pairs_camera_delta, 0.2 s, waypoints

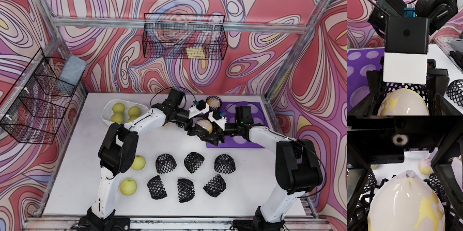R 143 67 890, -92 6 40, 23 -74 63, 89. L 143 37 854, 93 32 17, -15 76 -63, 83. Camera 886, 3 -62 -78

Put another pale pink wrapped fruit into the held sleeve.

R: position x=+0 y=-2 z=-2 rotation rx=+0.6 ry=-0.5 rz=+0.5 grip=-7 | L: position x=-26 y=-8 z=-4 rotation rx=+0.0 ry=+0.1 rz=-0.7 grip=+1
